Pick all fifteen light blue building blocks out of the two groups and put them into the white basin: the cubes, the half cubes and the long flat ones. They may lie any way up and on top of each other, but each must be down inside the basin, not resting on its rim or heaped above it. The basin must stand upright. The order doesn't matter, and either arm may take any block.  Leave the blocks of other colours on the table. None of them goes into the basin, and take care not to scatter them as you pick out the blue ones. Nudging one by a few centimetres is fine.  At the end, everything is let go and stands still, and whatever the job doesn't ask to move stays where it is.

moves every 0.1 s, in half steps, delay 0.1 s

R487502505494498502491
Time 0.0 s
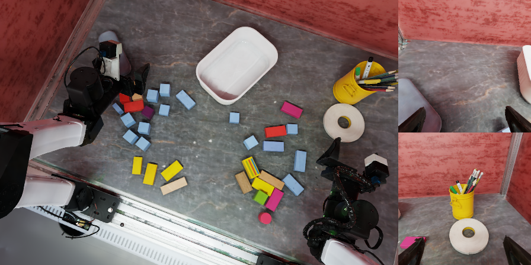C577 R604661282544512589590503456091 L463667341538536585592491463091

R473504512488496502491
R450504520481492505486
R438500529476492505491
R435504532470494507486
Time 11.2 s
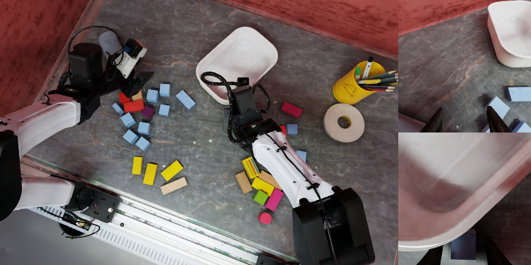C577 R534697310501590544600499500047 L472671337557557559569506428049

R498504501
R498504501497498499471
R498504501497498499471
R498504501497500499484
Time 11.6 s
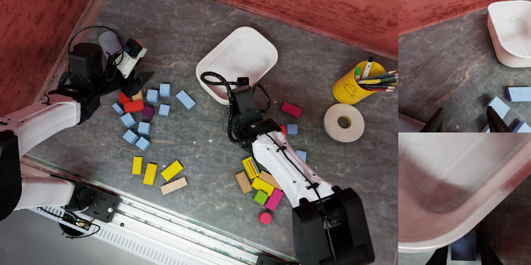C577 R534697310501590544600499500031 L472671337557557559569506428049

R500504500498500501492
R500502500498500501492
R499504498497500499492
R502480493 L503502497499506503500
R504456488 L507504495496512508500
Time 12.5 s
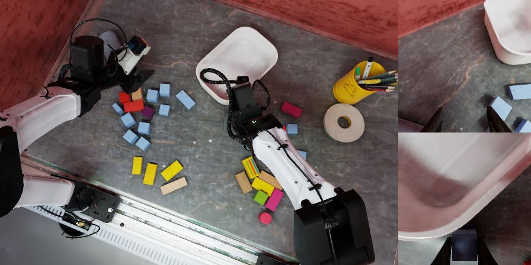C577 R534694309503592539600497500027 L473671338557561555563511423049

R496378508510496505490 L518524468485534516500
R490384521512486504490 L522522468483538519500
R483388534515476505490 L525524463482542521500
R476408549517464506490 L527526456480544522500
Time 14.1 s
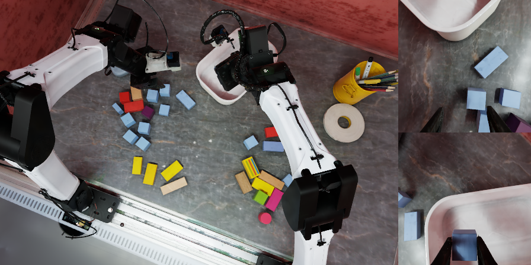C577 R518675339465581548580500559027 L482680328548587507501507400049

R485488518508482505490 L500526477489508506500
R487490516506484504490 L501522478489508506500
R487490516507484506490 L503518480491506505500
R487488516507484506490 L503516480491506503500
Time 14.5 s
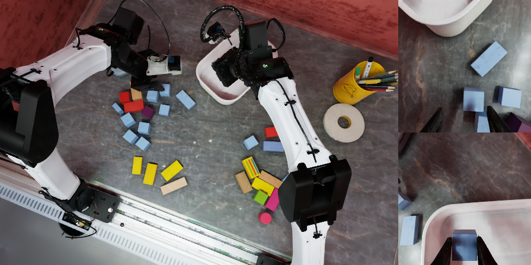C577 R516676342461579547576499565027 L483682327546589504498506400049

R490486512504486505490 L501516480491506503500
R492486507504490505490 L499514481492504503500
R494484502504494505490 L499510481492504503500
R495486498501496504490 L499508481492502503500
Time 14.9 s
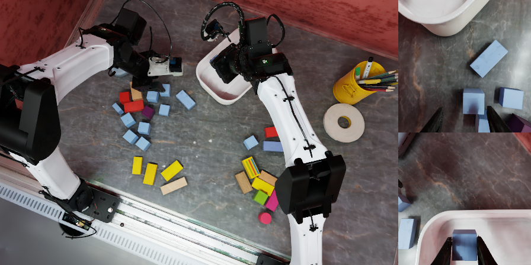C577 R515676344458578546573499568027 L483684327546589503497505400049

R497486497 L499508481492502501500
R497486499 L501506480492502501500
R496484499 L499506481492502501500
R496484501 L501506485492502501500
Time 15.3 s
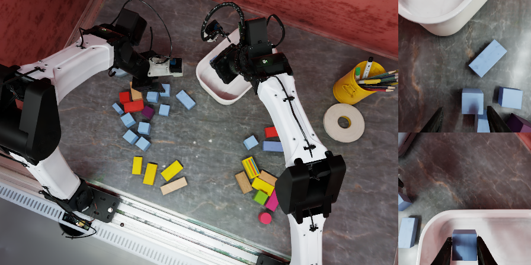C577 R515676343457578545573500569027 L483684326545589502496504400049

R498484501 L500506489
R499486503 L500504494
R499488503
R501488502 L502496499
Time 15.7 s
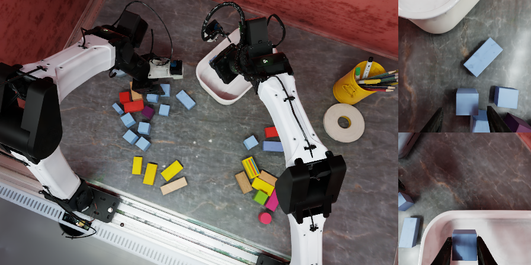C577 R515676343456578545572501569027 L482685325544590500495502400049

R501490502 L503496501
R501490502 L503496501
R501490502 L503496501
R501492502 L501496502
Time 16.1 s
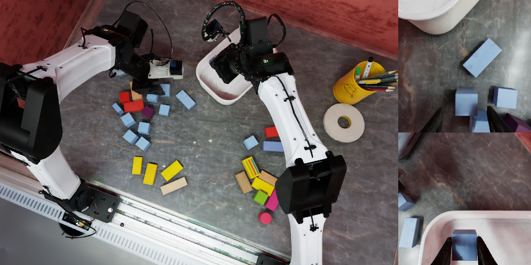C577 R515676343456578545572500569027 L483685325545589499495501400049

R500494500
R500494500
R500494500
R500494500
R500494500
R500494500
R500496500
R500496500
R500496500
R500496500
R500496500
R498524507 L503510501
R494552513 L505522502502502499500
R492580518 L504528501
R490610519 L504536499
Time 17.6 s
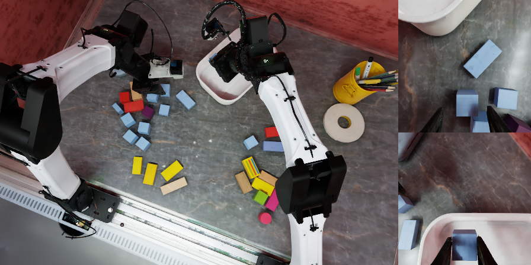C577 R514674345455576548572498569027 L483685326546589500495503400049

R491628512493500498490 L500536494
R492638503490500497490 L498536490
R497616497489500498490 L498528490
R497586497491500499490 L498524490
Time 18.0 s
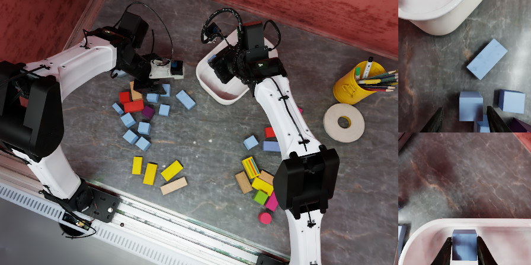C577 R514685347456576548572499569027 L483686326546589501495504400049

R496562499 L498524490
R494558496 L498524488
R495560493493500498490 L498520490
R495560491491500499490 L500512494
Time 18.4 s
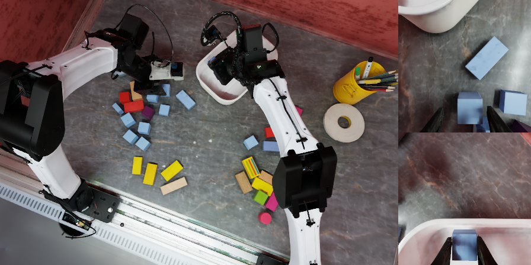C577 R514685348455575549572498569027 L483689325545589499495502400049

R497558491490500497515 L501504497498500501471
R499548492491502499515 L502500499500500500471
R502528493496502499512 L502500499500500500485
R499504498 L500500500501500502491
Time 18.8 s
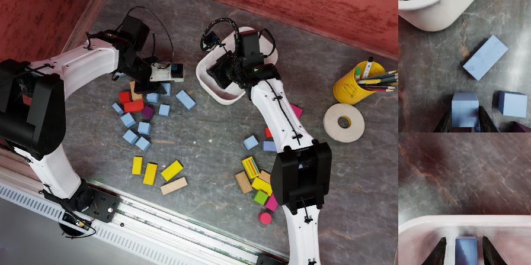C577 R514694346456578545572501569041 L483689325545589499494502400029

R499490504 L499502498499500503491
R498484507 L498500501498500501491
R498456511 L498490501
R495428517 L499478503
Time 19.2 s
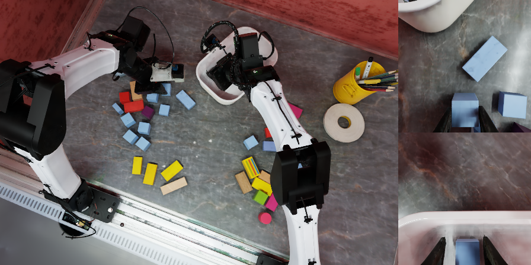C577 R514694346456577545572501569041 L483689325545589499494502400029

R495410521 L499468504
R511422496497506497500 L501448508
R530454461486512497500 L503432509
R550482433478518493500 L503424508
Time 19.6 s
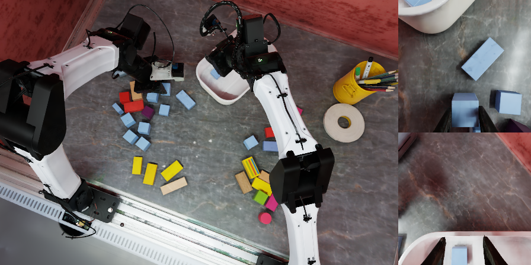C577 R513681350456575549573499568041 L484686325545589497494500400029

R557454430485522495500 L502420506506498498490
R558414444499524496500 L505420502506496498490
R563394456508528499500 L510418503506494498490
R567402461510528498500 L517418506506490498490
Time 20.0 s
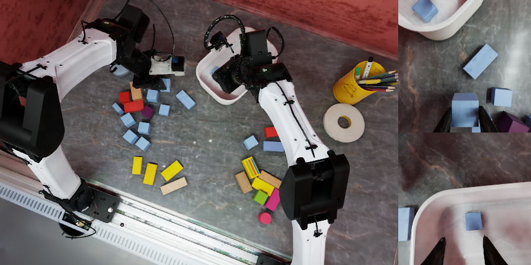C577 R521680336462582543579504561041 L484679325545589497494499400029

R569424456506530498500 L522422509506484500490
R570444453503530497500 L529430509506478500490
R571456449501530497500 L532434512506474500490
R570460447501530497505 L534440517508470499490
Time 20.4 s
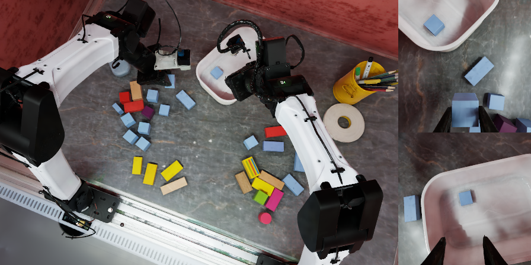C577 R530675328470583546587504550041 L489674325544590498500498400029

R571458449503530497505 L536442523508468499490
R571460449505530496500 L537444527510466498490
R570464447505530496500 L541444532512466498490
R570470447503530497500 L542446534514464497490
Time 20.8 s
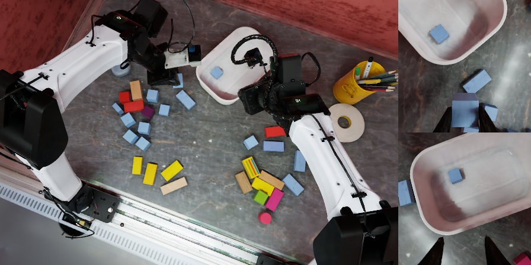C577 R540675318477585547593504537046 L496671326543590502512496401029

R568474447503530497500 L543450535512464498490
R567476445503530497500 L544454537512462498490
R569480443502530495500 L544458537512462498490
R569482443502530495500 L544468537510462498490
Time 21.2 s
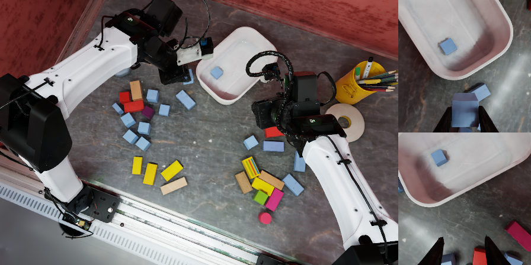C577 R549675308485587547597504524046 L503667328542590510526499403029

R569484445502530495500 L543478535508462499490
R569488443502530495500 L544484537508462499490
R569490443501530496500 L544486537508462499490
R568492441501530496500 L544486539510460498490
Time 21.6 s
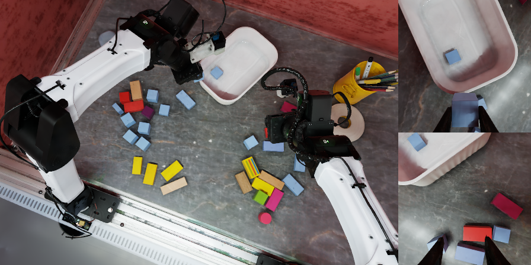C577 R559677298492588546599503510046 L511667330539591515539499408029

R568492441501530496500 L544486539512460498490
R568500437500530494500 L544488539512462498490
R568506437500528494500 L542486540512462498490
R552502455501520496500 L531482538511470496490
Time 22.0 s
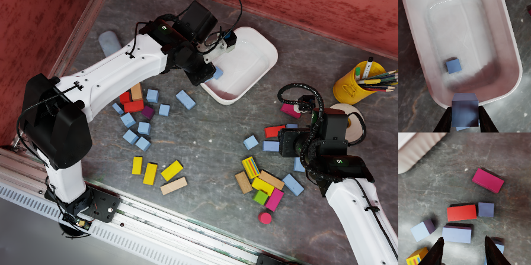C577 R568679288499590544600503496046 L518669332534592521552500414029

R548506457501518496500 L528482535511470496490
R543508461502518495500 L526482535511472496490
R545512454502518495500 L528482535511474496490
R535502468502514495500 L524482530511478496490
